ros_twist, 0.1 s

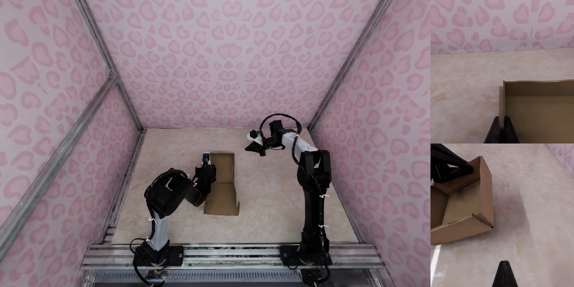R 486 -107 115, 8 85 -51, 100 -9 0, 0. L 423 116 89, 97 0 -24, -1 -100 -4, 6. Camera -113 73 892, 63 0 -77, 0 -100 0

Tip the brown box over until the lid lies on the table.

right_twist: {linear: {x: 0.002, y: -0.002, z: 0.005}, angular: {x: 0.00, y: 0.00, z: 0.00}}
right_gripper: {position: 0.000}
left_twist: {linear: {x: 0.000, y: 0.000, z: 0.000}, angular: {x: 0.00, y: 0.00, z: 0.00}}
left_gripper: {position: 0.004}
